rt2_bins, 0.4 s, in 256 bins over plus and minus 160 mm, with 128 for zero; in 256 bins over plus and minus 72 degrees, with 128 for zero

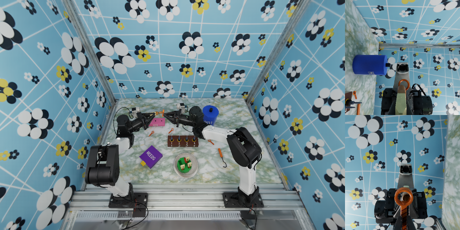R 400 109 240, 30 95 1, -1 1 -100, 6. L 406 180 236, 61 -79 0, 1 1 100, 8. Camera -116 65 884, 62 0 -78, 0 -100 -1

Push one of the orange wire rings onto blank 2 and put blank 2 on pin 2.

0 128 127 128 128 128 128 255 131 124 128 128 128 128 255
